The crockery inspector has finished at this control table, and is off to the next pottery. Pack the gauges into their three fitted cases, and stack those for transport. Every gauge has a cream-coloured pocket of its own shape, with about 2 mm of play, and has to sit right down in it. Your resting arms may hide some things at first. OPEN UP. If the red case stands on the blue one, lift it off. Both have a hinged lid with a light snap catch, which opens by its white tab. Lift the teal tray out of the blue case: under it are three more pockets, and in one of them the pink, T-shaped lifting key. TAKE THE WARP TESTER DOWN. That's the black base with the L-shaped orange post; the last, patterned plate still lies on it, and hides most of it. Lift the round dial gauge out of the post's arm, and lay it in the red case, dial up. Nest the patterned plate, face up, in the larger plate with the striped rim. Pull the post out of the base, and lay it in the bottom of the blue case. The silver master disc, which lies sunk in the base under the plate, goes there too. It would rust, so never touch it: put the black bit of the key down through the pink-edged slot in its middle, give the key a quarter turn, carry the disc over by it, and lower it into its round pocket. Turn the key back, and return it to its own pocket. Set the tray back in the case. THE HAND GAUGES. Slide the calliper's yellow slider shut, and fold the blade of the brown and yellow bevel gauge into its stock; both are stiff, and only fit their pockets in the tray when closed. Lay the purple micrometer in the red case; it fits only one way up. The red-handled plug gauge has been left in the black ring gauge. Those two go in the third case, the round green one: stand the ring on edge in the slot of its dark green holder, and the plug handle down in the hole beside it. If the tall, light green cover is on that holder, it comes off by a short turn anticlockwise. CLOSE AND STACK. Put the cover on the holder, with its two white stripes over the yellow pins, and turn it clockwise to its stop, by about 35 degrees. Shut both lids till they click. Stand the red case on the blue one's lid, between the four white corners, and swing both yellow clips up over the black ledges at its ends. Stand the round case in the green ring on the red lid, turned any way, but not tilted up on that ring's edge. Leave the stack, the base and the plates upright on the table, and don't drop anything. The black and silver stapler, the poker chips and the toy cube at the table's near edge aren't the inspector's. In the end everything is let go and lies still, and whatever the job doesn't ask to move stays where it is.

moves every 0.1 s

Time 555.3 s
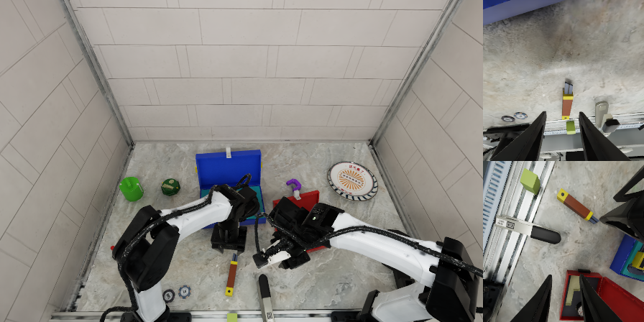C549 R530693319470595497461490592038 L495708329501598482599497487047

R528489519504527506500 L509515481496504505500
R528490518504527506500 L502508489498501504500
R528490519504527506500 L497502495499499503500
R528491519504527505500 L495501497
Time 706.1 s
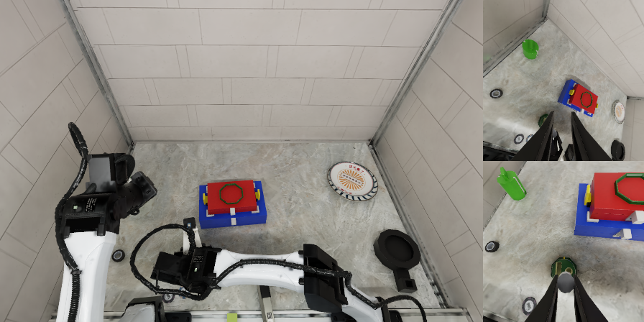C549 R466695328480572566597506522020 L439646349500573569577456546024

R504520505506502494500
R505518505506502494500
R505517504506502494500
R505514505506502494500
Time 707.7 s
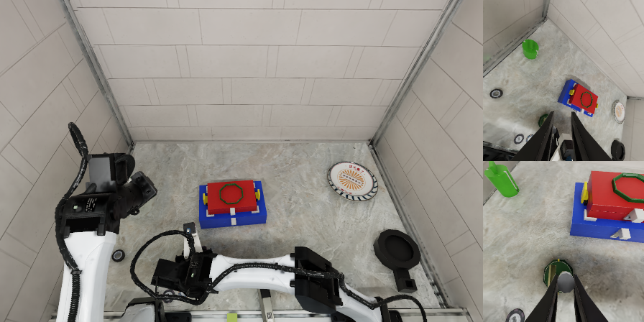C549 R467701329486569571598499521020 L439646349500573569577456546024

R499498500
R498498500
R498498500
R498498500
R498498500
R498498500
R498498500
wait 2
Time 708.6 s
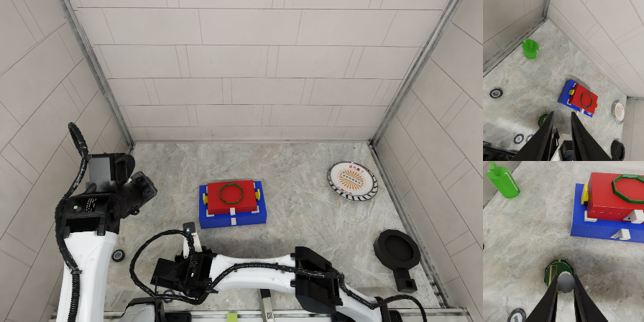C549 R467700329485569571598500521020 L439646349500573569577456546024

hold
hold
R500504499499502501500
R500507498499503501500
R500510497499504501500
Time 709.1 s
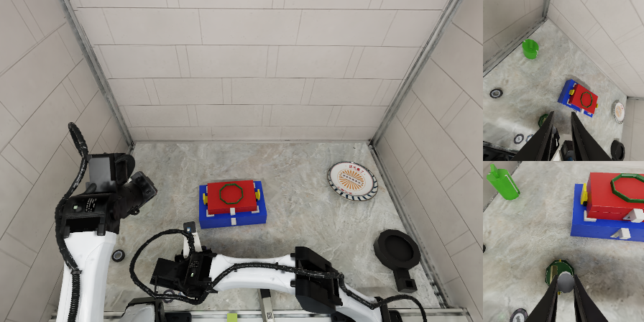C549 R467700329485569571598501519020 L439646349500573569577456546024

R501511497499503500500
R501510497
R501507498
R501505499
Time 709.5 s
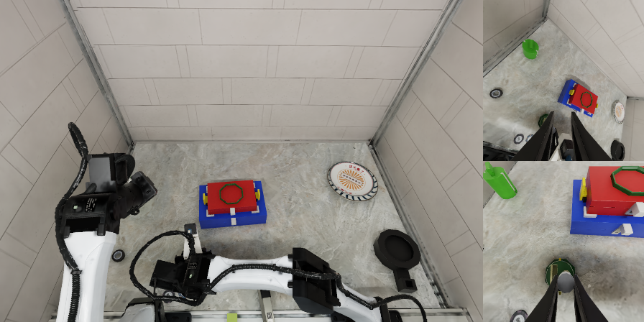C549 R467701329486569571599502517020 L439646349500573569577456546024

R501504499
R501504499
R501504499
R501504500
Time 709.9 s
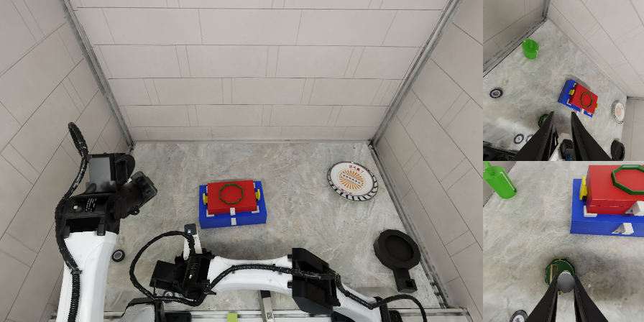C549 R467702328487570571599502517020 L439646349500573569577456546024

R501503500
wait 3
R501501501500499499500
R501502501499499498500
R501502501
R501502501
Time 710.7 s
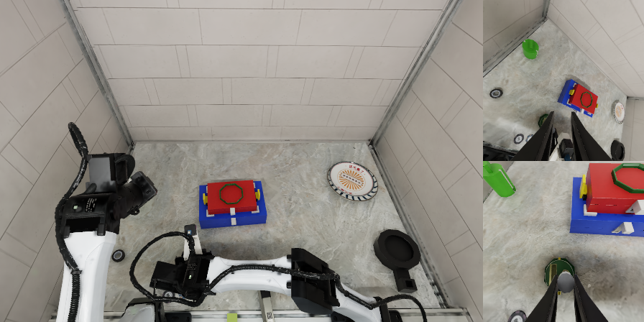C549 R467703328487570570599501517020 L439646349500573569577456546024

hold
hold
hold
R499502501
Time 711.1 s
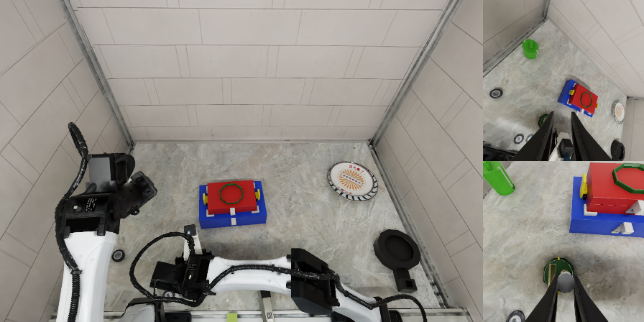C549 R467703328487570570598500518020 L439646349500573569577456546024

R498504500
R498505500
R498505500
R498507500500500502500
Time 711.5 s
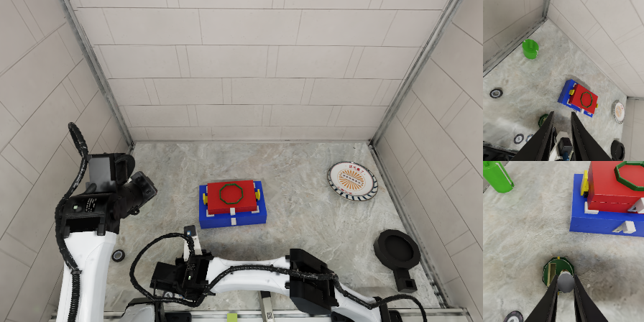C549 R467704328488570570598499518020 L439646349500573569577456546024

R497509500
R497512500
R499513501
R500514500
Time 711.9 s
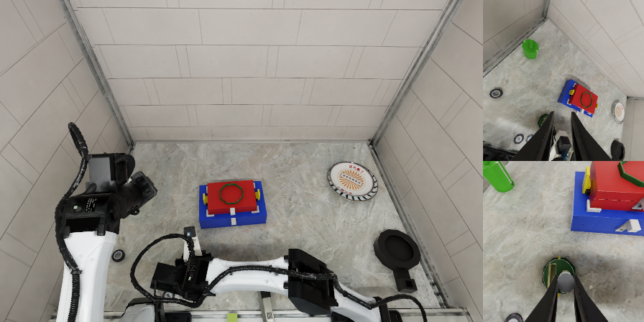C549 R467706328487570570598500518020 L439646349500573569577456546024

R501515500
R501513500
R500509500
R500506500
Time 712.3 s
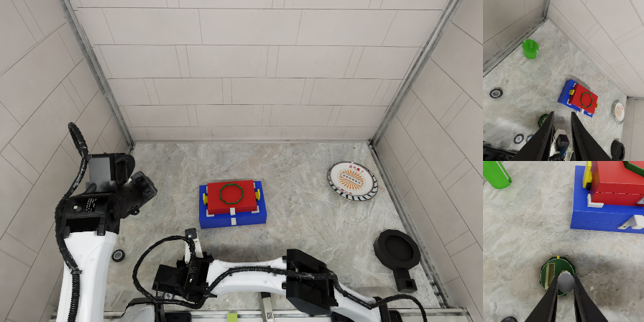C549 R467708328487570570598500518020 L439646349500573569577456546024

R500505500
R500505500
R501505500
R501504500
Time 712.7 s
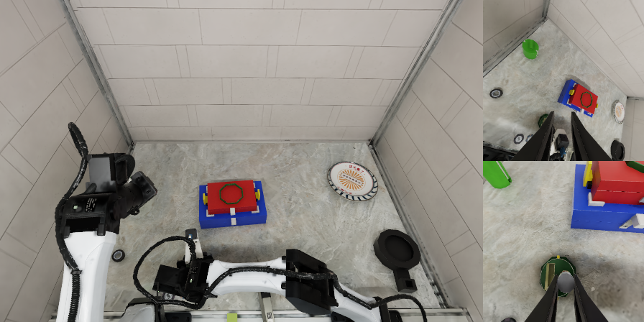C549 R467709328487570570598500518020 L439646349500573569577456546024

hold
hold
hold
R500500500499500500514 L490510499500492504540
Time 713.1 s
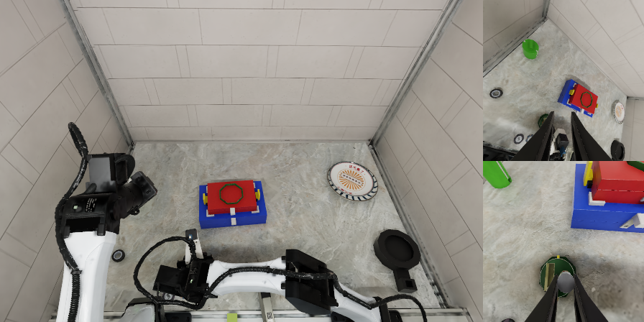C549 R467709328487570570598500518022 L439646349500573569577456546033

R500500500499500499509 L481519497500485508540
R502493496499500498505 L475531495500479510526
R505486493 L473535494501477511505
R505484493 L476525497502480510500
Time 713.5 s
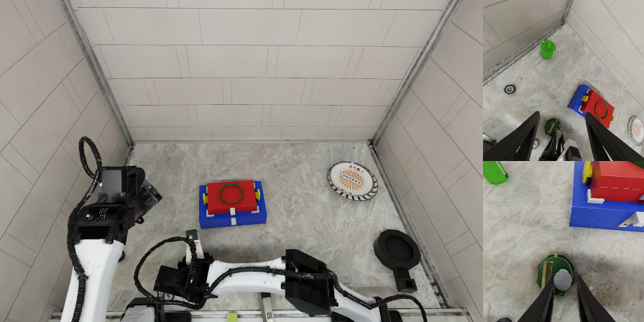C549 R468710328488571570598498518029 L433657346482575564572465561067

R504474492500500499500 L476524497503480510500
R504464489500500500500 L477525497503480510500
R503459488 L479529495502481509500
R507455493500500503500 L478531493501481509500
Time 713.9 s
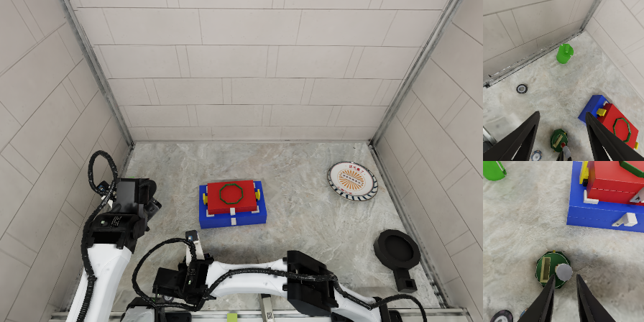C549 R469708326491572569598495519029 L428666344467574559564472571067

R511452499501500505500 L477531494502480510500
R513451503501500507500 L479530493502481510500
R523452506501500507500 L479531493502481510500
R530456507501499506500 L479531493502481510500
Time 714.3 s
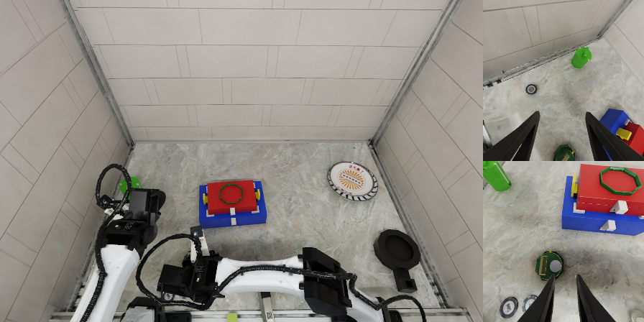C549 R475699325489572569598497519029 L422678341450571549552479583067

R531460508501499505500 L480531494501482510500
R532462509501499505500 L480532493501482510500
R532465509501499506500 L480532493501481510500
R533471508501499505500 L481530492502482510500
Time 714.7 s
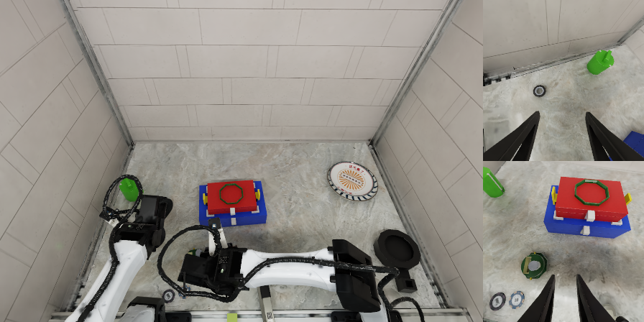C549 R488692328489572569598497519029 L417690339438568538539485591067

R535473508501499505500 L481530492501482511500
R535474508501499505500 L480531491502482511500
R535476508501498504500 L480530490501483511500
R532477508501498504500 L480531488501483511500
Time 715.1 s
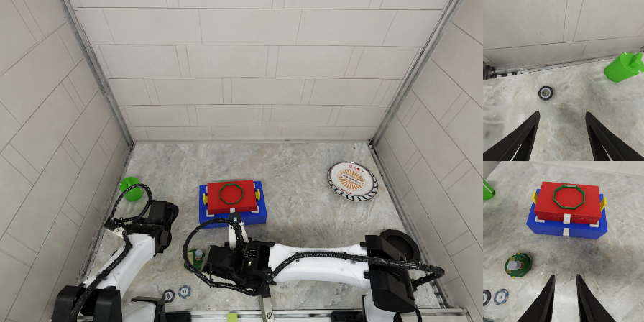C549 R501689330489572569598498519029 L412701337428564527526489596067

R528479506502499503500 L482528489500484510500
R524482505501499503500 L482525488500485510500
R514484503501499503500 L486515489500489508500
R511485503501499503500 L489512487499492507500
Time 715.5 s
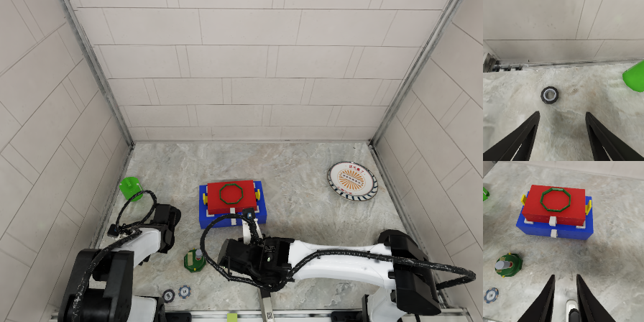C549 R509687332489572569598497519029 L409709336422560518515490598067

R509485503501499503500 L490510486497493506500
R510486502501500503500 L490513484493494506500
R510485502501500504500 L491513482492495505500
R508485502501500504500 L492511483492496505500
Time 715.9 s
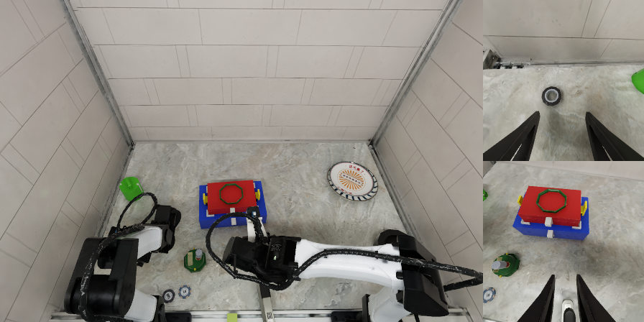C549 R512686332489572569598497519029 L408713336421559513510492599067

R508486502501500503500 L493509483493496505500
R506486502501500503500 L493509483492496505500
R507487502501500503500 L493509482492497505500
R507488501501500503500 L493507483492497505500
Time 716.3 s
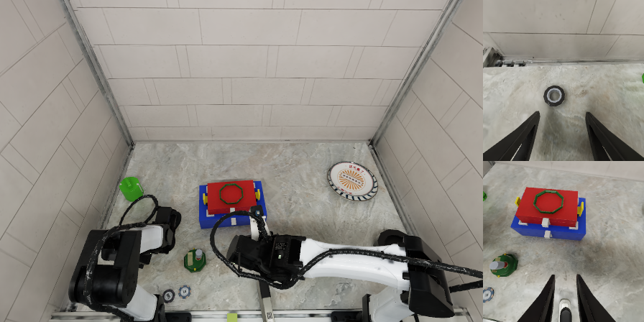C549 R514685333489572569598498519029 L407716334420559510508495600067

R505488501501500503500 L494504484493498505500
R502488501501500503500 L495502485494498505500
R501488501501500503500 L495500486494498505500
R501488501501500503500 L495501486494498505500
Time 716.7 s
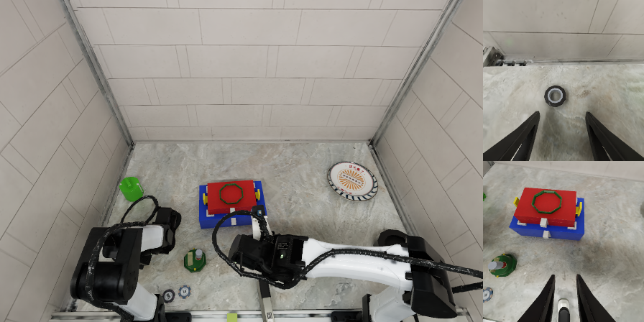C549 R515685333489572569598498518029 L407716334419559509507495600067

R501488500501500503500 L495501486494499504500
R500490500 L496500488495499503500
R500493500 L497499490496499502500
R500496500 L498499495497500502500
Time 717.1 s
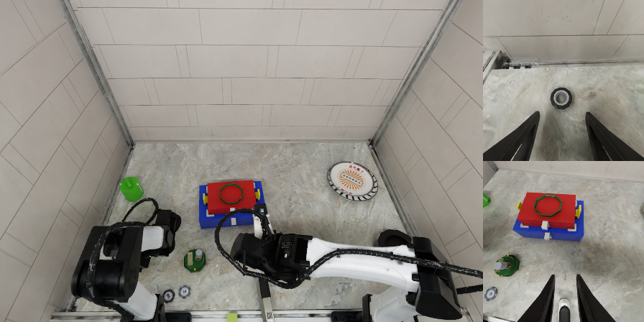C549 R515683333487571569598500518029 L406717332418556506506499600067

R499498500 L499499497
R499498500 L500500498
R499498500
R499498500
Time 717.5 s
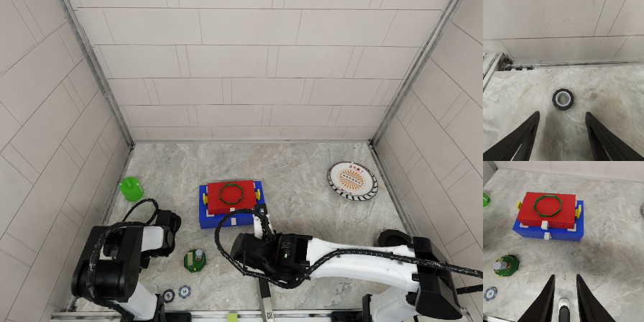C549 R515683333487571569598500518029 L405716331417556505506500600067

R499498501
R499497501
R499498501
R499498500
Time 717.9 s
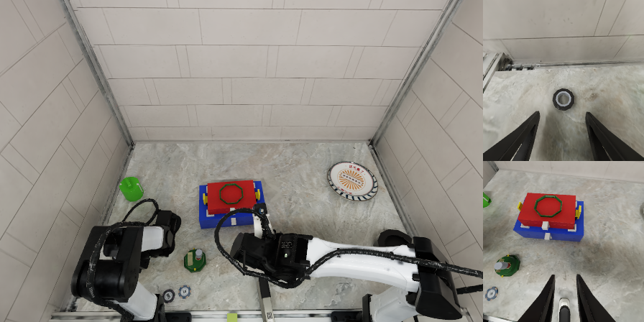C549 R515682333487571569598500518029 L405716331417556505506500600067

hold
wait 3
L498502503501501499500
L495503506502502500500
L492505507502503500500
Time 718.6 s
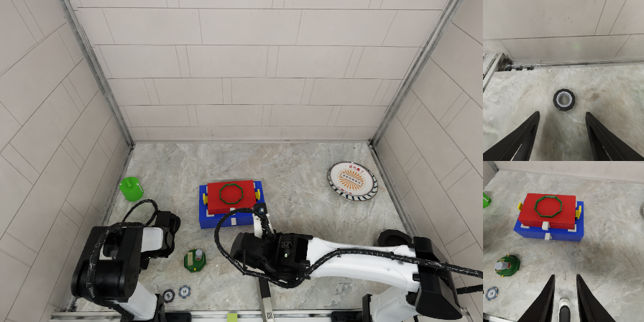C549 R515682333487571569598500518029 L405717330417555505507501600067

L491505508502503499500
L491505509502503499500
L492505510503503499500
L493506510503503499500
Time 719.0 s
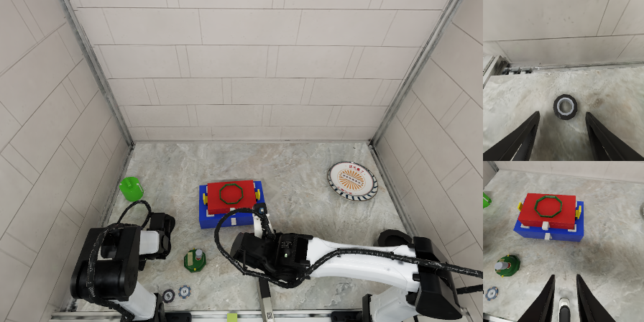C549 R515682333487571569598500518029 L402718330416555506508501600067

L493507509502503499500
L495506509502503498500
L496505508502502498500
L497506506502502497500
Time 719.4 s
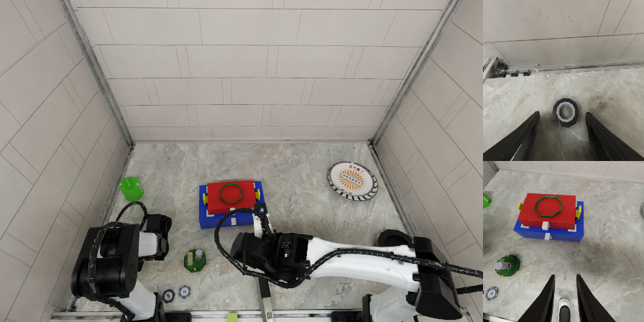C549 R515682333487571569598500518029 L400720330416554506508502600067

L496507503501501497500
L498507503501501497500
L499505506502502497500
L501503508503502498500
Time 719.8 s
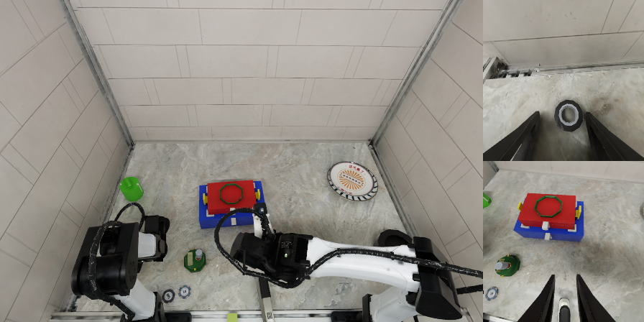C549 R515682333487571569598500518029 L399721329416554505508503600067

L501503507503502498500
L501502507503501498500
L501502506502501498500
L501502506502501498500
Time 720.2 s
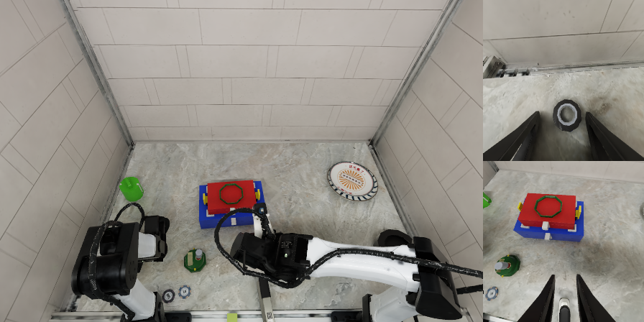C549 R515682333487571569598500518029 L399721330417555506509502600067

L500501505
L500500504
L500500502
hold
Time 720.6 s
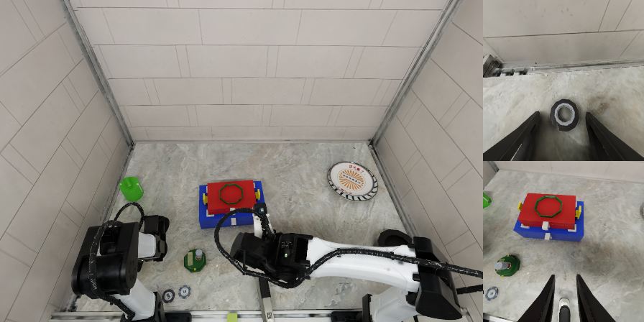C549 R515682333487571569598500518029 L399721331417556508509500600067

hold
L500500501500500500466
L500500501500500500466
L500500501500500499481
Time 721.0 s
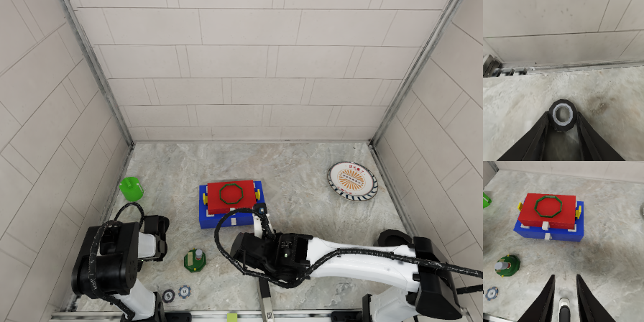C549 R515682333487571569598500518029 L399721331417556508510500600040

L500500501500500500493
L500500501500500500493
L500500501500500500493
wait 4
L501495498499500499490
L501491496497500499490
L501486496497500499504
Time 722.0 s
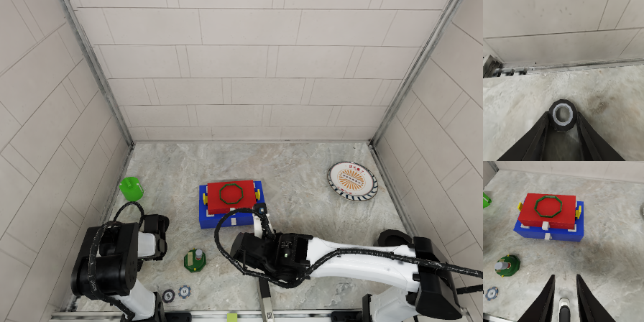C549 R515682333487571569598500518029 L399721331418557507510502599040

L500482496
L499480497500499501490
L499480496
L509485490498497493504
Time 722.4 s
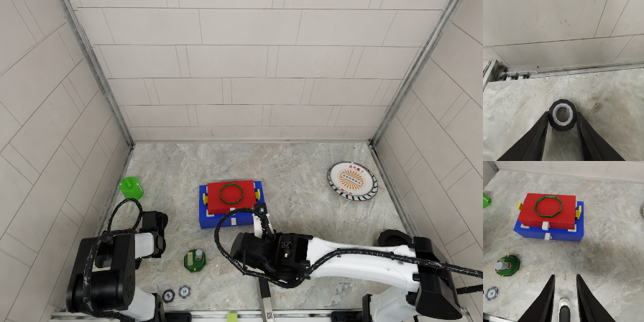C549 R515682333487571569598500518029 L399717331419558507510502599040

L519489484496495485500
L528489484497494479490
L533489483497494475490
L537489485498494473504
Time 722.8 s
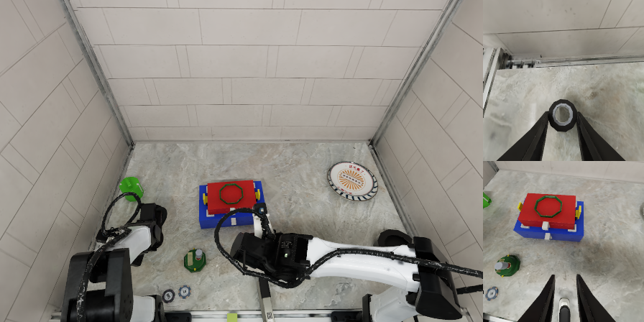C549 R515682333487571569598500518029 L406712330432573504506500600040

L539489487499494472500
L542490489500494471490
L543491489500495470490
L545491490500495470504
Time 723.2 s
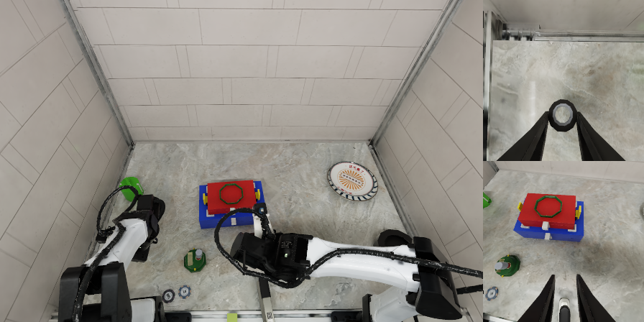C549 R515682333487571569598500518029 L417708330455589503501497600040

L545491491500495470500
L545492492501495470490
L545493492501495470490
L545492493501495470504
